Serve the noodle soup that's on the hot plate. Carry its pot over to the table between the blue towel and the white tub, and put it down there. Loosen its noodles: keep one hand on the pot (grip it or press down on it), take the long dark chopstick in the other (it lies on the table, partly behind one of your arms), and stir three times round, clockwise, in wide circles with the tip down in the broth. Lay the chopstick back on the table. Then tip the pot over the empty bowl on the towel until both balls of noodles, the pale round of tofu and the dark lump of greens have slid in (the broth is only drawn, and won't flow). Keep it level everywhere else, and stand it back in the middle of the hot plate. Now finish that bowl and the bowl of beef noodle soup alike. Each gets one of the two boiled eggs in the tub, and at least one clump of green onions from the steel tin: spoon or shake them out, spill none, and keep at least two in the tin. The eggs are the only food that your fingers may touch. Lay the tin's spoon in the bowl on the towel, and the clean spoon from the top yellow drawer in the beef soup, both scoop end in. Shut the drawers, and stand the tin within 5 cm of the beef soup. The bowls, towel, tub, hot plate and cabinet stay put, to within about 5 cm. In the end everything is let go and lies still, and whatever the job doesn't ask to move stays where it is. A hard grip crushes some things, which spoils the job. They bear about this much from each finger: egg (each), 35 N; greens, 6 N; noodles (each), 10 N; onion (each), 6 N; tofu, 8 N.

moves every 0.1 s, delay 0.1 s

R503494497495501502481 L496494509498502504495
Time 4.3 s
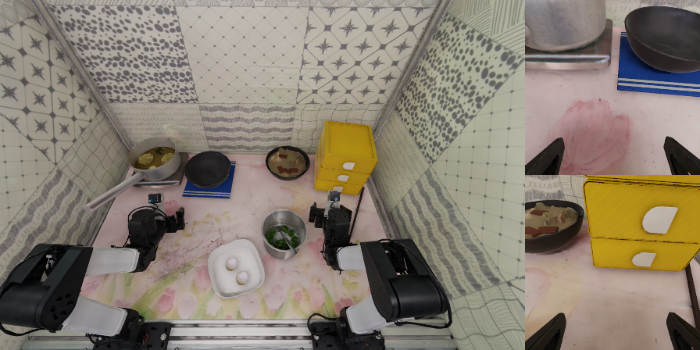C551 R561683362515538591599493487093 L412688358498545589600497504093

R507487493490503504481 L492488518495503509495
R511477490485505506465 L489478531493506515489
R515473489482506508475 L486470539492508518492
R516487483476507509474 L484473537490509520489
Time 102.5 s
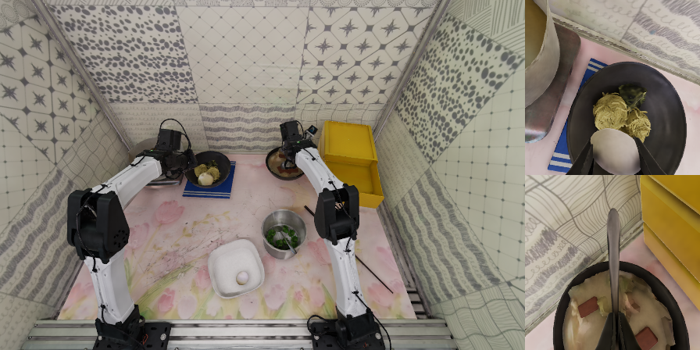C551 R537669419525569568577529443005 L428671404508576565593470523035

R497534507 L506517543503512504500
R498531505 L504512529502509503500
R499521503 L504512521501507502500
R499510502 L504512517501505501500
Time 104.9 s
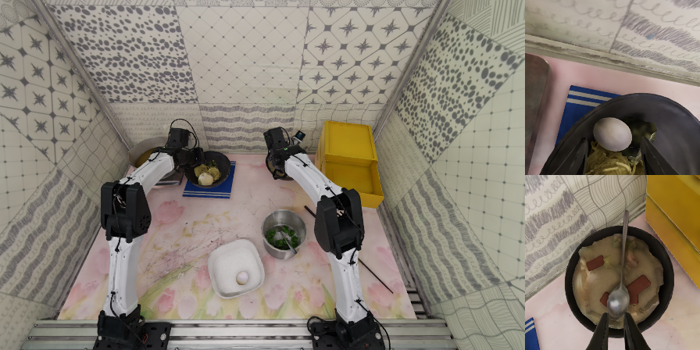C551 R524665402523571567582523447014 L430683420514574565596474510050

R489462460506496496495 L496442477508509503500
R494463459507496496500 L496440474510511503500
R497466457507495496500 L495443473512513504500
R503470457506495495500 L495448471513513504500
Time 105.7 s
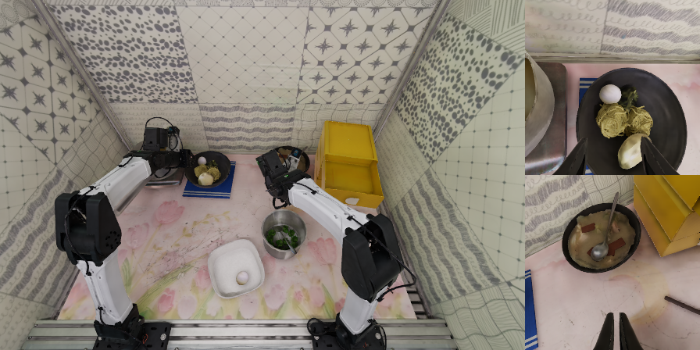C551 R521659374521568570590515458007 L425664403523568570597480488050

R515478460506492494500 L495458460515513503500
R519480462506492494500 L495460460514513503500
R522482464506492494500 L495462459514514504500
R524484465505492494500 L495463459514514504500
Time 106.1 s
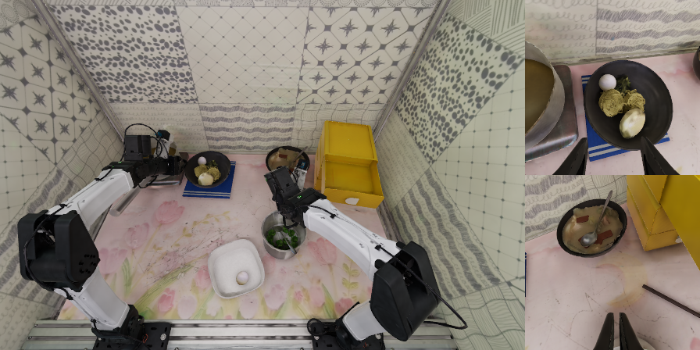C551 R525658362519566573593511465007 L422657392528562573596484477050

R528484469505493494500 L495465457513514504500
R532485472504493495500 L496467455513514503500
R534487475503493495500 L497468455513514503500
R538489479503492495500 L499472458511514503500
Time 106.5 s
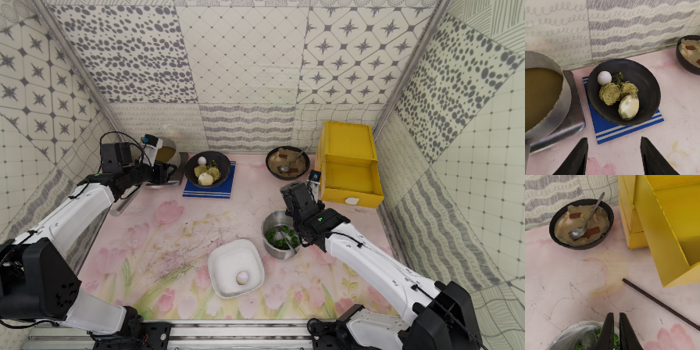C551 R536656350518562576596506472007 L417649378534555576593492464050

R537491481502491495500 L500475462510513503500
R536492483502491496500 L501480463508512503500
R534492493502490496500 L504489470504509501500
R532493501502490497500 L507494478502507500500
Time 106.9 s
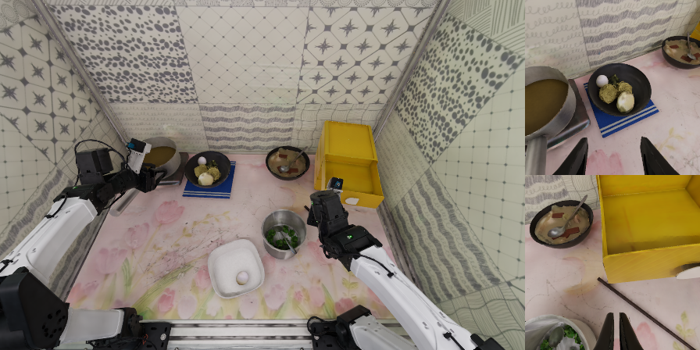C551 R550655343519561577597502475007 L414642370540548578589499455050

R522494516501490497500 L508497486500505500500
R511493525502489498500 L507499488499504499500
R501491536503490499500 L506499489
R499485544505492500500 L505498490
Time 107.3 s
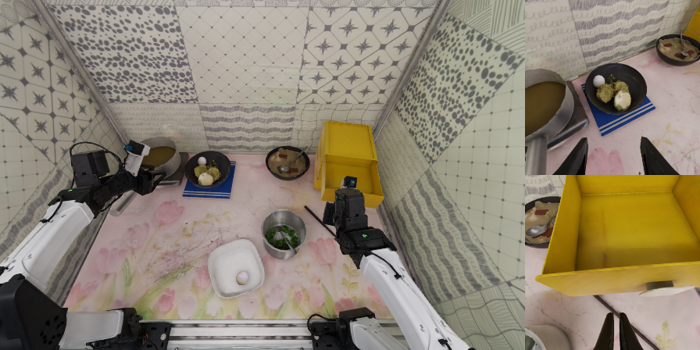C551 R561658347518563575598498478007 L415641368542548577588500452050

R500477550507494501500 L504497491
R501475552508495501500 L503497493
R500475540509496501500 L501498496
R501475540509496501500
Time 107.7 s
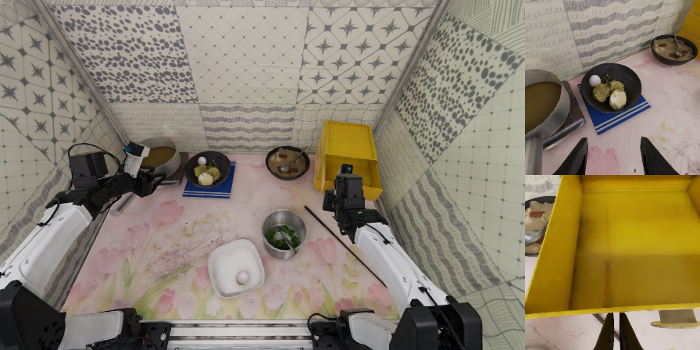C551 R562660360516565574598497481007 L416640365544547576587500450050

R502476543509496501500
R502476539508497501500
R502476541508497501500
R502476539508497501500
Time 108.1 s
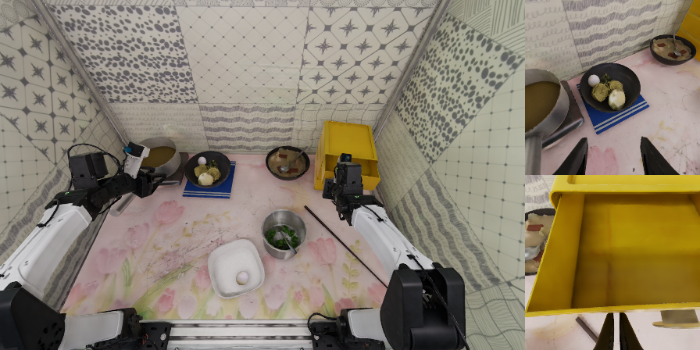C551 R564659370516565575598498482007 L416640365544547576587499450050

R502477533508498501500
R502478531508498501500
R501478528507498500500
R502478527507498500500
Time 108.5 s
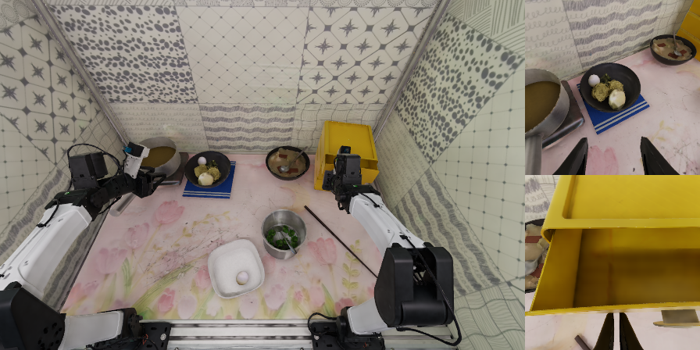C551 R565659379515564575598498482007 L416640365544547576587499450050

R501479525507498500500
R501479522506498501500
R501479521506498501500
R501480517506498501500
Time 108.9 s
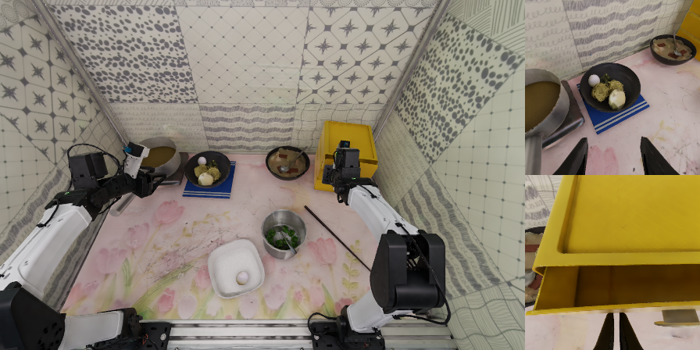C551 R566659385515563576598498482007 L416640365544547576587499450050

R500481514505498500500
R500482514505498500500
R501482515505498500500
R501483515505498500500
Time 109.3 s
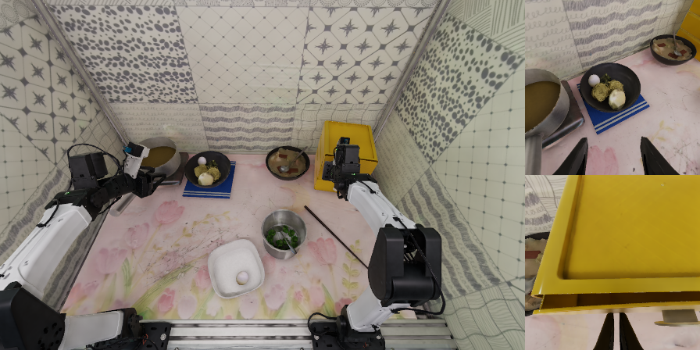C551 R566658388515563576598499482007 L416640365544547576587499450050

R501483513505498500500
R500483511505498500500
R500483508504498500500
R500483507504498500500
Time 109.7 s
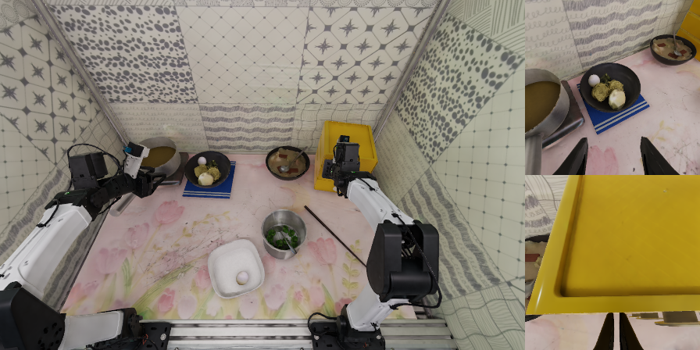C551 R567658390515563577598499482007 L416640365544547576587499450050

R500483507505498500500
R500483507505498500500
R500483507505499500500
R500484507505499500500
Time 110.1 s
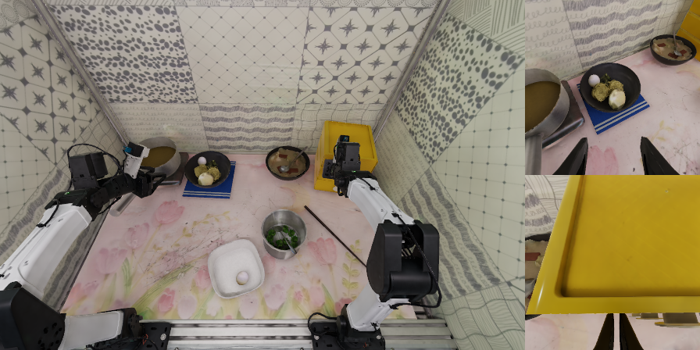C551 R566658390514563576599499483007 L416640365544547576587499450050

R500486506505500500500
R501490505504500500500
R501492504504500500500
R501492504504500500500
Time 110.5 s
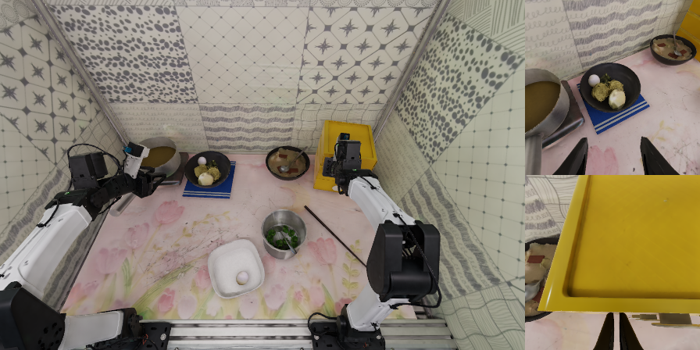C551 R566656390513562577599499484007 L416640365544547576587499450050

R501493503503501500500
R501494502
R502495501
R502496501
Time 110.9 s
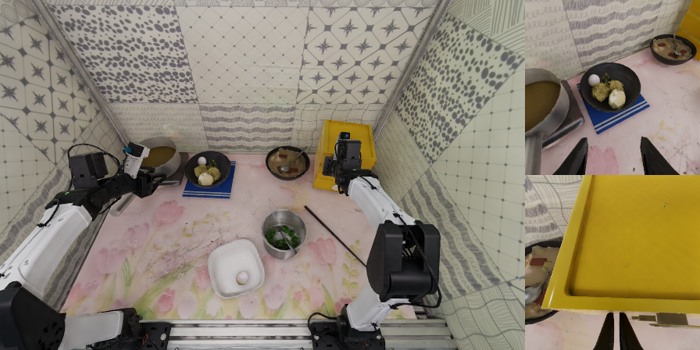C551 R566655391512561578599500485007 L416641365544548576587499450050

R502497500
R501498500
hold
hold
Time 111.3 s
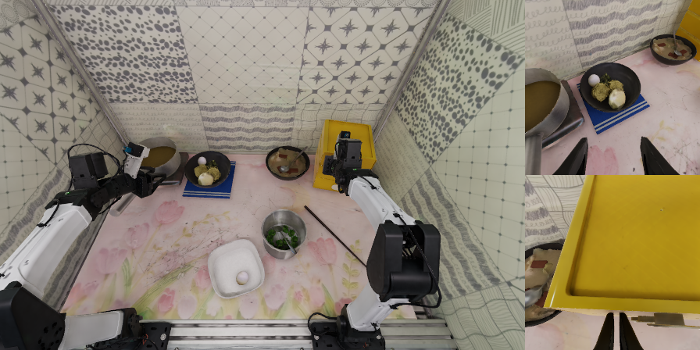C551 R566654392512560579599500485007 L416641365544548576587499450050

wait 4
R501501498
R500502498
R500502498
R497502484
R494502469
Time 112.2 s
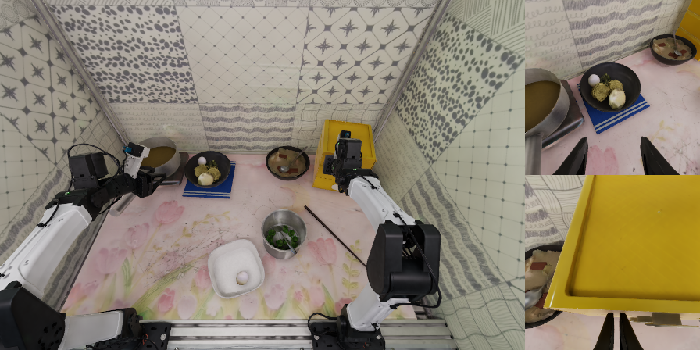C551 R566653392513559579599500484007 L416641365544548576587499450050

R492503466
R483508460495497501508
R474515460491494501508
R467522454487492501505
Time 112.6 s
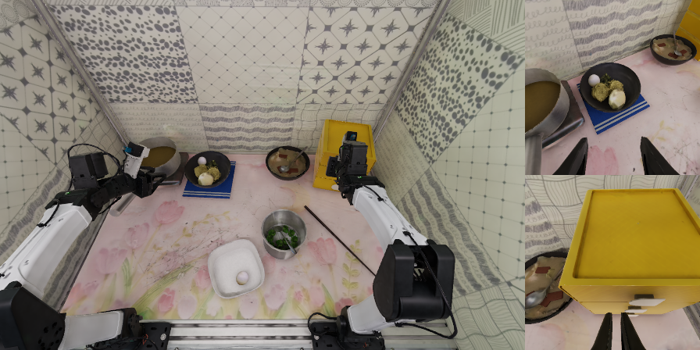C551 R567647386516553583598500481010 L416640365544547576587499450050

R474525461487493501500
R474526461484493500517
R471529459482492500517
R463530454479490499509
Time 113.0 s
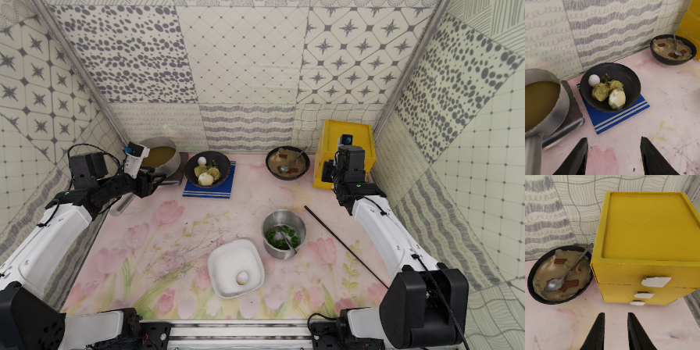C551 R559642377512553584599500487026 L416640365544547576587499450050

R470530459481491500500
R475531456481492499507
R476532453480491499507
R472531447479490498500
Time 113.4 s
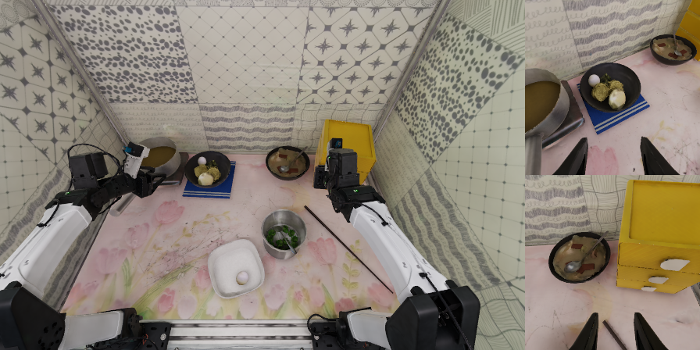C551 R551641370506557582600499494034 L416640365544547576587499450050

R476532454480491498500
R480535452480491498500
R481537449479491497500
R477536443479490497500
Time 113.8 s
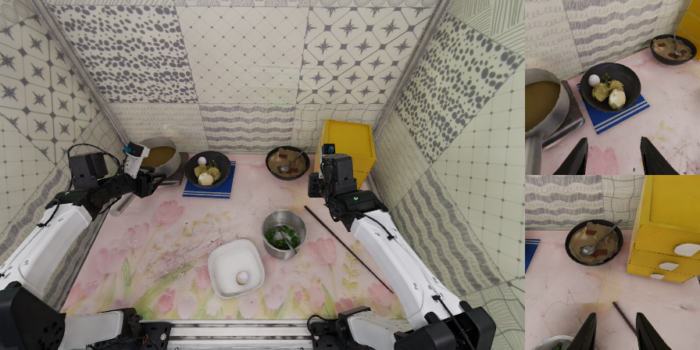C551 R543640360499562578600499502037 L416640365544547576587499450050

R481534451480491497500
R485537450480492496500
R486539448479492495500
R481539441478490495500
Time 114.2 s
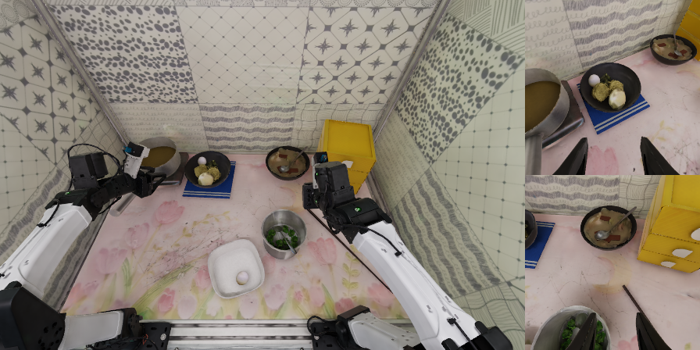C551 R536640350493566574599499510037 L416640365544547576587499450050

R487536450480492495500
R492539449480492495500
R494544447480492494500
R490546440479490494500
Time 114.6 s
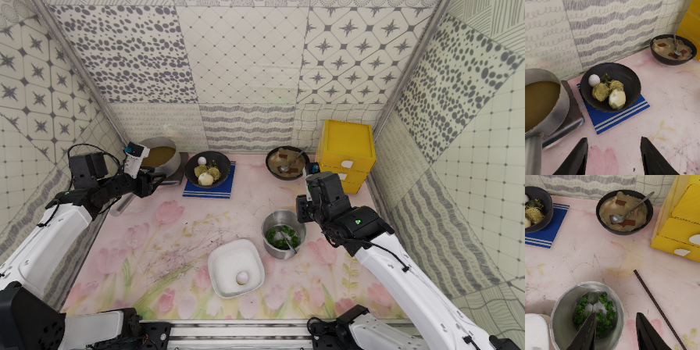C551 R530642339487571569598500518037 L416640365544547576587499450050

R494541450481492494500
R498544451482494493500
R502548451482494493500
R501550448482493492500
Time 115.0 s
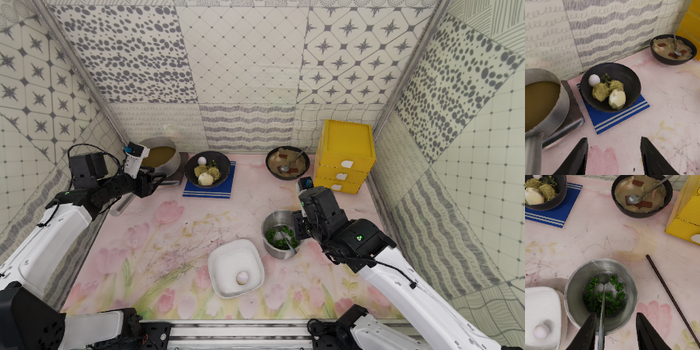C551 R525646328482575564597501526037 L416640365544547576587499450050

R504545453483494493500
R505542459484495492500
R507540464485496492500
R508539466486496492500
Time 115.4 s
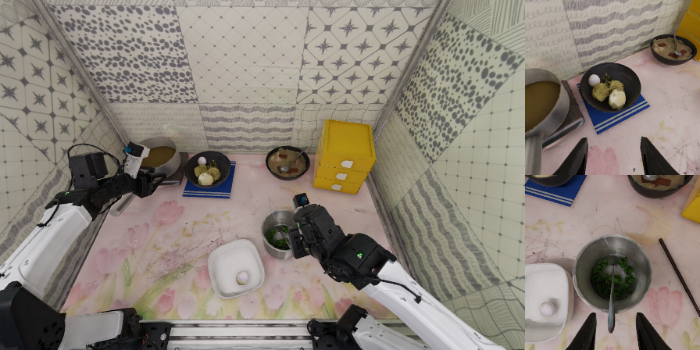C551 R523652319479578558595503531037 L416640365544547576587499450050

R509536469487497492500
R510534471487497492500
R510533473487497491500
R511533474487497491500
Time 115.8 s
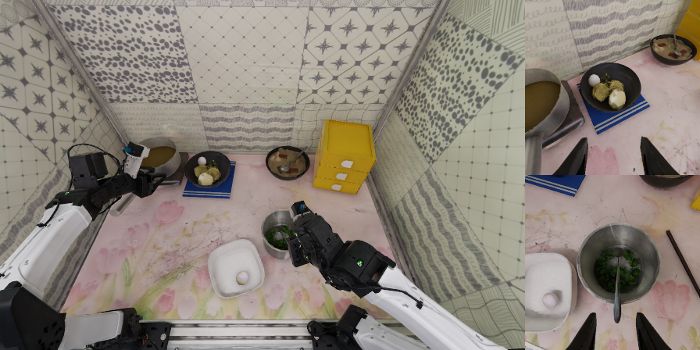C551 R522655316477579556594504533037 L416640365544547576587499450050

R511533473487496491500
R511532473488497491500
R511530475488497491500
R511529478488497491500
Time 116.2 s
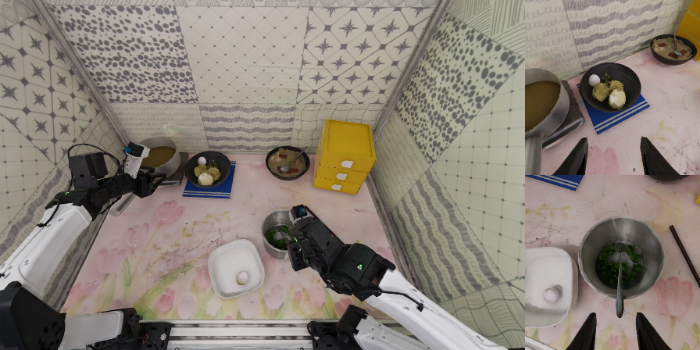C551 R522656313476580555594504534037 L416640365544547576587499450050

R512528481489498490500
R512528481489498490500
R513528481489498490500
R513528481489498490500
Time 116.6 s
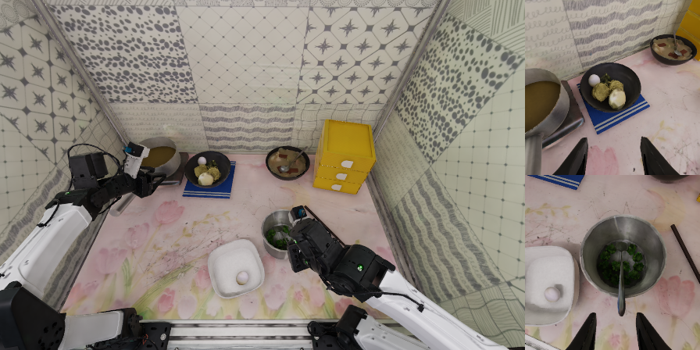C551 R522657313476580555594504534037 L416640365544547576587499450050

R511525483490498491500
R508517487492498494500
R505510491494498496500
R503505494497499498500
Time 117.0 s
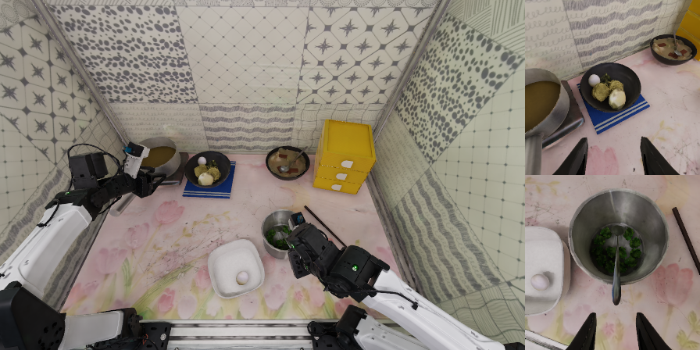C551 R524662309482586548594500535037 L416640365544547576587499450050

R501503497
hold
hold
hold
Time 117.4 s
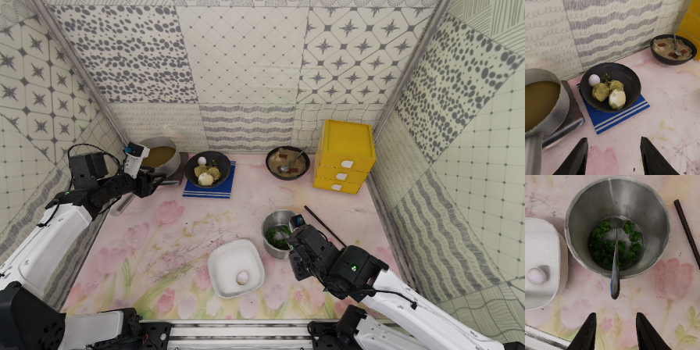C551 R525664308483587546593499536037 L416640365544547576587499450050

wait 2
R497507505500503501495
R496513510500506501495
R496513511500506501494
R495510513502506502495
R495508514503505502500
